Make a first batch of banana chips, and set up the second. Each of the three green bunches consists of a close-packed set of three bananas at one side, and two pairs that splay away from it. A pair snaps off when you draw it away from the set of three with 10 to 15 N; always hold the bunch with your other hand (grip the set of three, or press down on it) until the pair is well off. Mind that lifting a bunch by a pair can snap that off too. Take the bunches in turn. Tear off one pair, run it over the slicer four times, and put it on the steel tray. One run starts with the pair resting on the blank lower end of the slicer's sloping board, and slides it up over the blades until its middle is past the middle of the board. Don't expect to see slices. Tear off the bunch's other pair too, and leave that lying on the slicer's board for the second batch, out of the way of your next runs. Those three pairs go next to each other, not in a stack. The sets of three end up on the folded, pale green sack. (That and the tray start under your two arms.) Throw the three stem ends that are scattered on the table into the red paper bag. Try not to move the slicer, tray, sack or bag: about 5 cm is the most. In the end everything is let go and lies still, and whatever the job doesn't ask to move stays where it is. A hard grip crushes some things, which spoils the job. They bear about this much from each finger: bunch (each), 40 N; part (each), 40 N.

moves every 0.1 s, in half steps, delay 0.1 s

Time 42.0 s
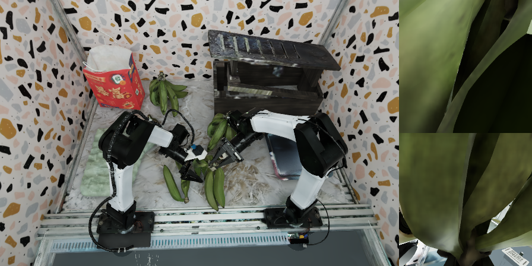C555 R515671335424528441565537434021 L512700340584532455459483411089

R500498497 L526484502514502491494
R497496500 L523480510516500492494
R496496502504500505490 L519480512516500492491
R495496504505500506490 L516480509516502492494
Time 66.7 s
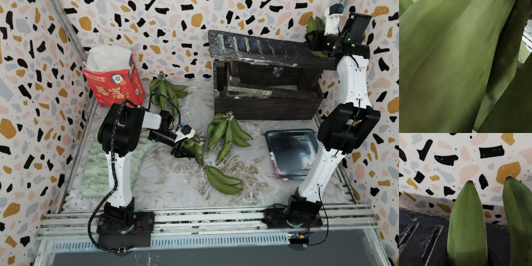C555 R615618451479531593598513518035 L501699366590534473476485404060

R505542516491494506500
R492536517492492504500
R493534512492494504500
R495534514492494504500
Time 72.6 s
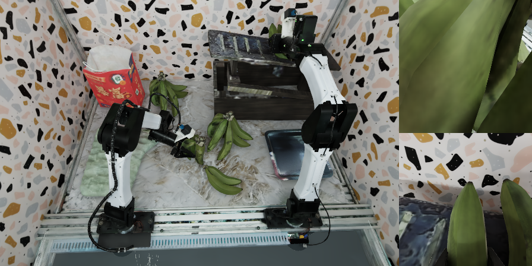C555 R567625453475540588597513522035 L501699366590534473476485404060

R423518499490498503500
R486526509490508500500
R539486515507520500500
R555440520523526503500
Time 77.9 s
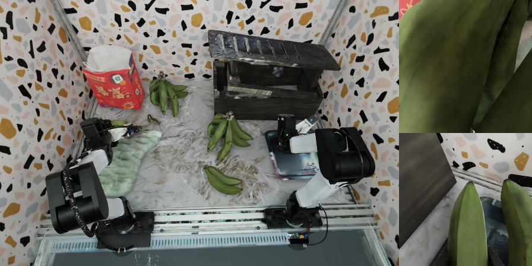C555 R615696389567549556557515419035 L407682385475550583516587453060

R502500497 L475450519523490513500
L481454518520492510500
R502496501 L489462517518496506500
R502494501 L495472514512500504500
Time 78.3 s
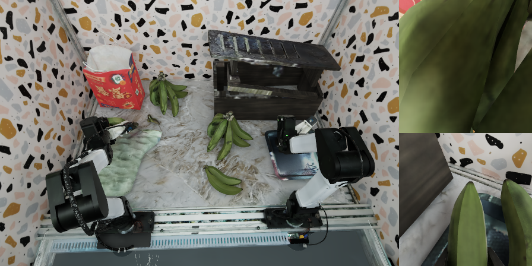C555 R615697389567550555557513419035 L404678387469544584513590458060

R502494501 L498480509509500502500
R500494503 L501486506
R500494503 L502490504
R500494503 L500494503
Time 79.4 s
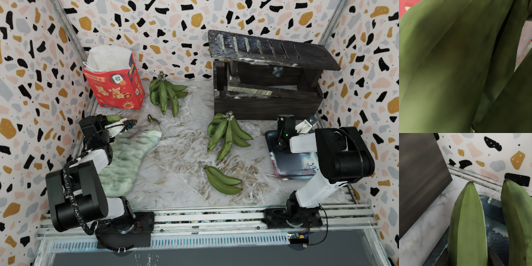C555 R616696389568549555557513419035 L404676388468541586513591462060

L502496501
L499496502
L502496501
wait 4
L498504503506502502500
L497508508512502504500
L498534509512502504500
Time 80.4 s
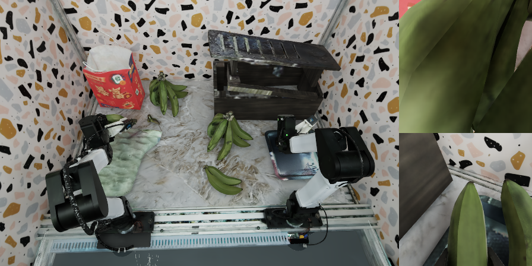C555 R616696389568549555557513419035 L403674389468538587512593464060

L499566504508500503500
R502510501498500496500 L502590494500500500500
R500520503496500492500 L503586490497500500500
R500538500492500491500 L504570488497500500500
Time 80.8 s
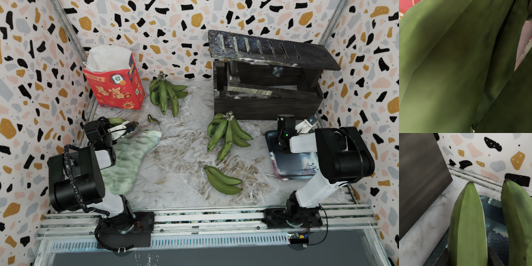C555 R616697389568549554556513418035 L403687389469539587513592463060

R500550497484500491500 L504560488497500500500
R497536498488498493514 L504540488497500500514
R496528495490498497514 L504530485497500500512
R495522496492496501509 L506530482496500499507
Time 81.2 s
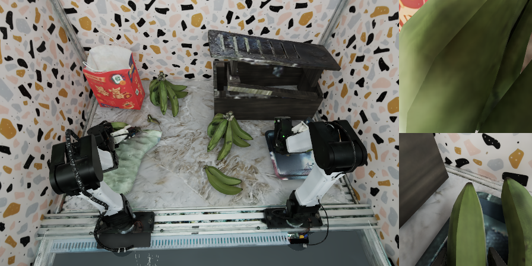C555 R616700389571547552555508417048 L403689390469536588512593466073

R496522495490496500500 L506540479490500497500
R496524495489496502500 L508548476486500495500
R496524492489496502500 L508556473484500495500
R493510480483496502500 L516558452478500493500
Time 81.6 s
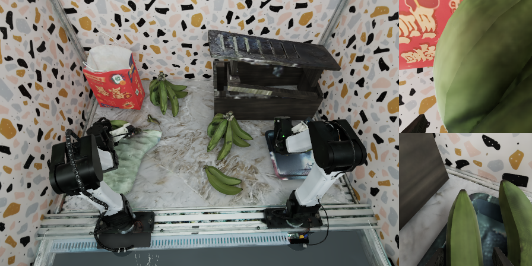C555 R617700389572546552555507417048 L403687391468533589510595469072

R491494466477498500500 L524552433476500492500
R482460464479498501500 L530534415476500492500
R475428466484496501500 L534516405478500493500
R457418467494486501500 L544520405475504486500
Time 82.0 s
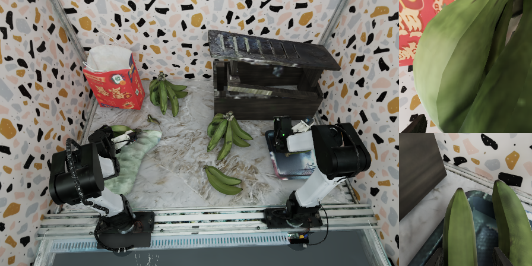C555 R614695387571550551557502418048 L407689380469538587512593464072

R444422465498474499500 L554530413473506479500
R420462447490454497507 L585532444470516460500
R408500430482436494507 L616534470466526442500
R403534419473426492508 L638526494465536433500
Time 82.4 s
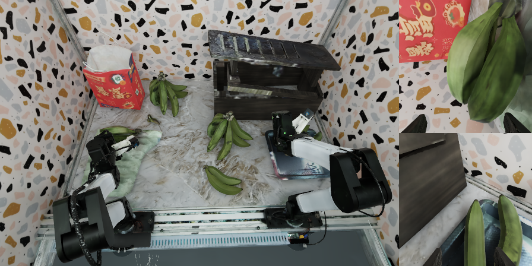C555 R602682382560546566572506431054 L417685373479542588520590462072

R404540422472422491505 L638510504466538432500
R405536430474420491506 L636500506468538433500
R405536430476418492500 L636498506470538434500
R406538429477418490506 L639510502466540436500
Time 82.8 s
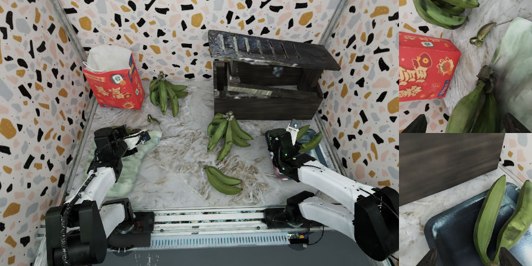C555 R590683372536549579591499459061 L434680377508549587535580452072

R406540429477418490500 L640516501464542438500
R406540429477418490506 L640516504466542439500
R409540428477418490500 L640510511469542439500
R407536427480416490506 L639504515473544439506
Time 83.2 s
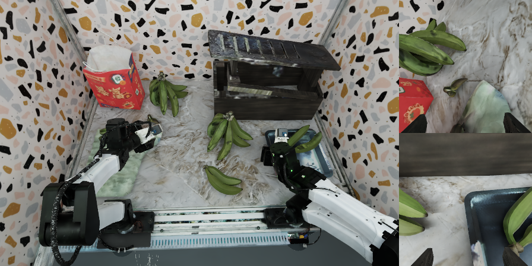C555 R574684362500552586600496503070 L458682381544553573545557431072

R404534427482416491500 L638500520475544441506
R404534425483414492506 L637500518475544441506
R404530425485414494500 L637500518475546441500
R401524422486414495506 L635504517474546442505
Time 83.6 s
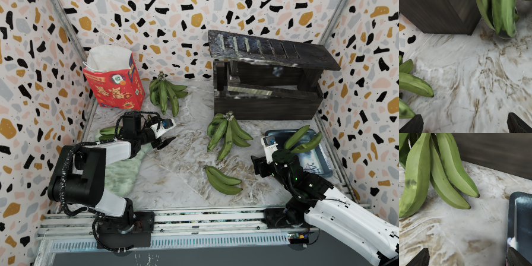C555 R560684354469555577591493541077 L478686386572544554542534416080

R398522420489414494500 L634506516474546442500
R393514419491414498506 L626514516474544448505
R392506421493416500505 L618520514475542453500
R394498425493422502507 L593524510478532466500
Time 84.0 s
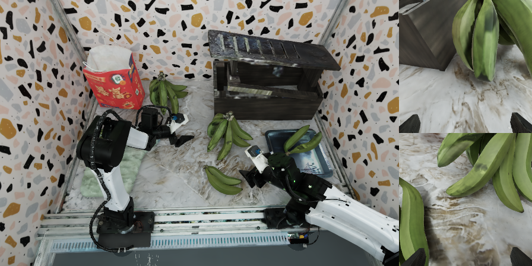C555 R547689343446562557568492573085 L498691391590528532530512405086

R394490427495426506500 L572528507481526475500
R409482441496442509500 L541518499485516486500
R425482453496454509500 L521510496490510493500
R449478468497470510500 L509506492491506498500
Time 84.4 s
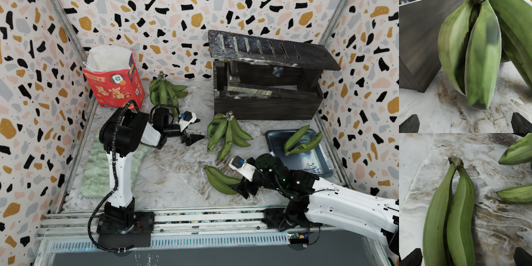C555 R535692334435568535543494590089 L507694392595520523522504403086

R465476481500480513500 L506510492494504501500
R475476486500488513500 L506514492493504502500
R480476487500490513500 L506514492493504502500
R481478488500490510500 L505514494493504502500
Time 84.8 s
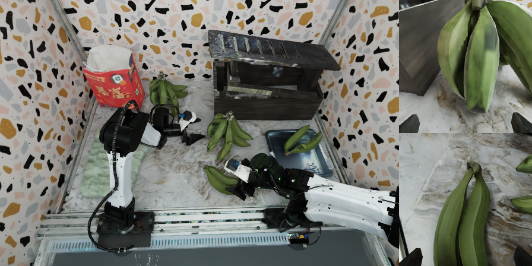C555 R533692333434568532539494592089 L507693392596519522521504402086

R486480489500492510500 L502516494493502502500
R486482492498492509500 L501516496493502502500
R490486493500494507500 L501512496
R495494496 L500506497
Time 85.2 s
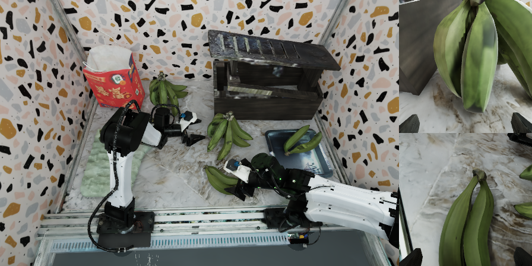C555 R531690332430565529535496593089 L507695391596520520520501402086

R498498499
hold
hold
hold
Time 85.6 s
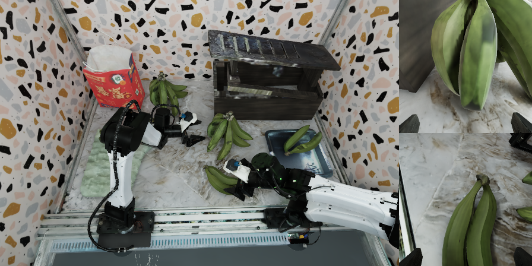C555 R530689332429565529535497594089 L507695391596520519520500402086

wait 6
L517502508494496501500
L536504515487494498500
R490508507504498505500 L557510518484496498500
R478512513508496513500 L565520520481494498500
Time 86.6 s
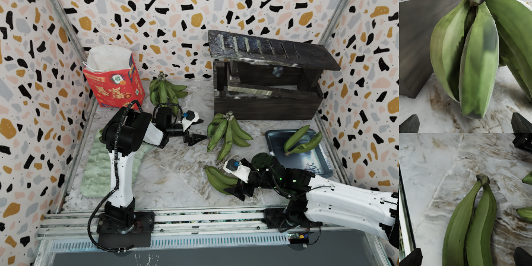C555 R530689332429564529535496594089 L512695392596520518518499402086

R476538512506496512500 L557520518484494501500
R483566509502496507500 L548518519490492500500
R490564507499498504500 L541514519494490501500
R491548506501498506500 L538516519494490501500
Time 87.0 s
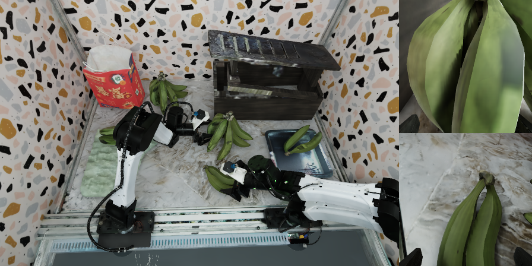C555 R528699333429565527533497594089 L522697393597520516517494402086

R493532502501498506500 L539514517496492502500
R497532498499498502500 L541512516497494500500
R504526495 L526510512497494500494
R505518494 L514512508496494502494
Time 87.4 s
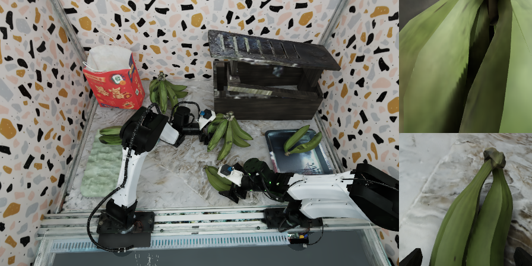C555 R527704334429565527533497594089 L528698395597520516517495402084

R505508494 L504510505496494502492
R508510493 L500508507497494500495
R510514490 L501510506496494502500
R510516490 L501510506496494502500
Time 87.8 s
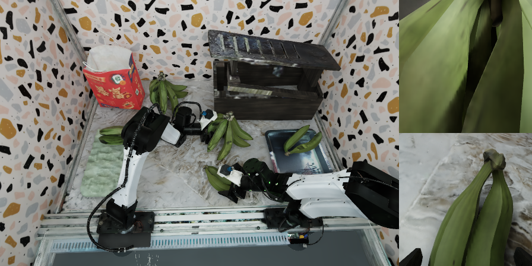C555 R526704334428564527533497594089 L529698395597520516518494402076

R509514492 L501506506497494500500
R506508495 L500504503
R502504497500500500494 L500502503500498500494
R503502500500500500494 L499500502500500500494
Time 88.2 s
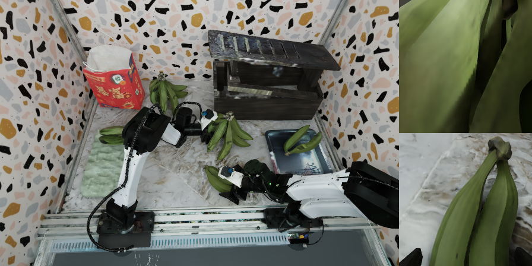C555 R527705333428565526532497595087 L529699396596521518520493402074

R502500501500500500492 L500500500500500500494
R500498500500500500495
R500498500
hold
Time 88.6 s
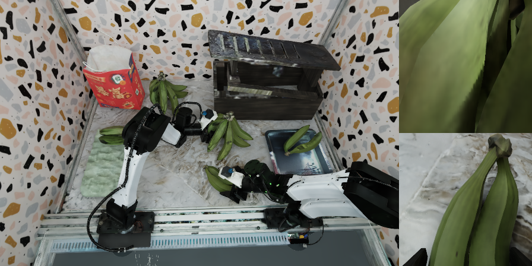C555 R528706333428565526532498595079 L529699396596521519521493402068

hold
hold
R500500500500500500494 L500500497500502500494
R500500500500500500494 L500500497500502500494
R501502498498500499488 L500500497500502500488
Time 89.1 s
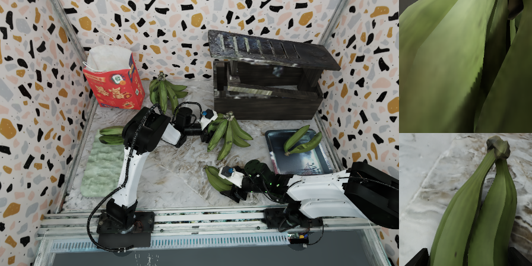C555 R528705333428565527533497594076 L529699396596521518520493402065

R500502497498498499488 L500500500500500500488
R500502497498498499488 L499500502500500500488
R500502497500498500488 L499500502500500500488
R500500497500498500494 L499500502500500500494
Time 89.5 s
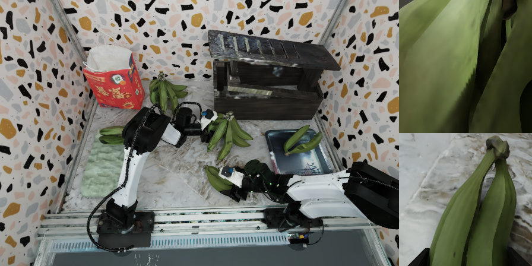C555 R528705333429565527533497594072 L529699395596521518520493402061

R500500497500498500494 L499500502500500500494
R498500499500498500494 L499500502500500500494
R498500499500498500504 L499500502500500500504
hold
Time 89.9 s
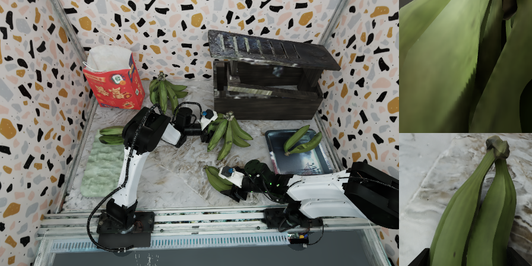C555 R528705333429565527533497594072 L529699395596521518520493402061

hold
R509502492493500492500 L497500488494508501500
R519502485490500487500 L494498475489518504500
R523476483488500483500 L489492464486526505500
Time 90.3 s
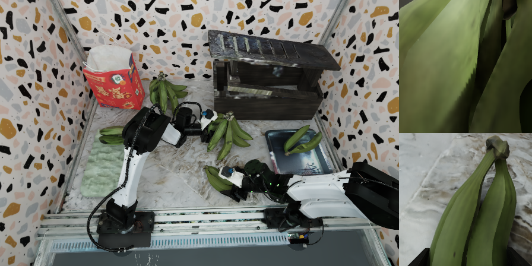C555 R528705332429566525532498595072 L529699395596521517519493402061

R524450485489502484500 L483488452482534504500
R507396510496506495500 L472482441479538501500
R491350536507508508500 L462476431477544500500
R482334569515516514500 L454474428477544497500
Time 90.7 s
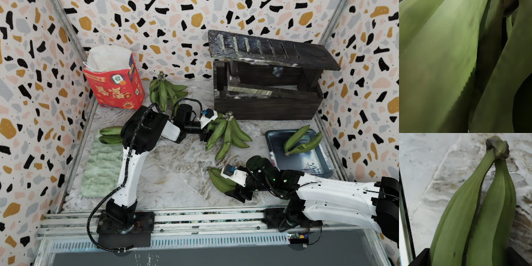C555 R530694331433571522532501595072 L527699394597525507509493401061

R485336592518522516500 L452472428476542495500
R493352602518526513500 L452472431475538493500
R495356606518528513500 L452470434476534492500
R493352608520528513500 L456468439476530492500
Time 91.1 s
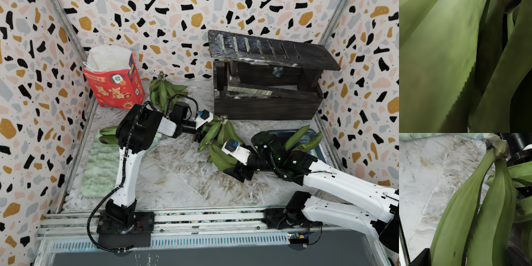C555 R529674343432566532542498591072 L523700391597526495497492400061

R494346611522528514500 L456466442473528492500
R495340616525530517500 L458464446473524492500
R496338620527534518500 L460464447472520491500
R500340626528538519500 L462464448472518491500
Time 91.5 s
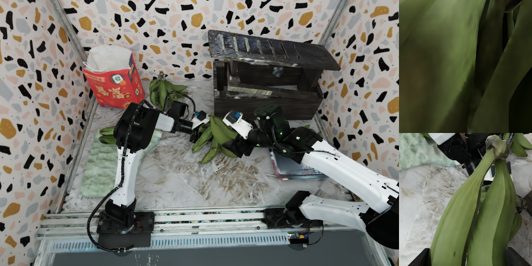C555 R528652361435561546554495584072 L518700388595527486487492401061

R504340631528542519500 L462462451472516491500
R506342640530546523500 L463462452469516491500
R508342644532550527500 L464462455469514491500
R510344648535554529500 L469460459470512490500
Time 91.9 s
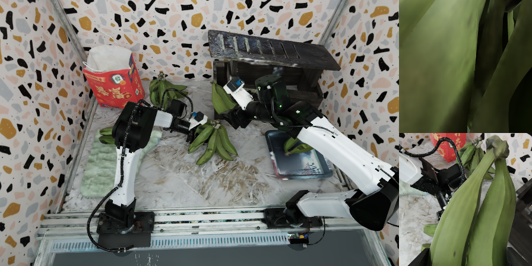C555 R527637377440555558566492575072 L515700386594528481483491402061

R511340654540558533500 L473460462472512487500
R512338662547562538500 L478460466472510487500
R515334665549566542500 L479458469471508485500
R520340669552570544500 L478458473472504484500
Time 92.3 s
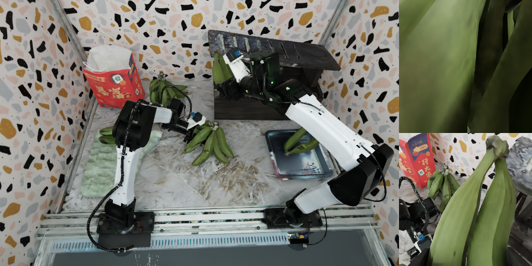C555 R525623401452544576582492556072 L513700384592530476477491403061

R523342668552572547500 L480458477472502484500
R523358658553570546500 L484470488478500489500
R523368648552568544500 L487480498486500492500
R521382619547556541500 L489484504488498493500
